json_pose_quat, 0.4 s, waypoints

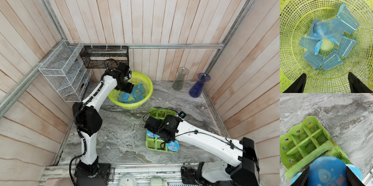R 212 -140 173, 49 -36 -80, -67 -74 -8, 57. L 471 154 195, 39 -12 -91, -30 -95 0, 71. Camera -51 28 799, 63 4 -77, 6 -100 0
{"right": {"position": [0.212, -0.140, 0.173], "rotation": [0.080, 0.881, -0.350, 0.309], "gripper": 0.057}, "left": {"position": [0.471, 0.154, 0.195], "rotation": [0.029, 0.966, -0.149, 0.207], "gripper": 0.071}}

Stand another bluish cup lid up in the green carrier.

{"right": {"position": [0.205, -0.158, 0.173], "rotation": [0.128, 0.877, -0.338, 0.316], "gripper": 0.016}, "left": {"rotation": [0.030, 0.966, -0.149, 0.208]}}
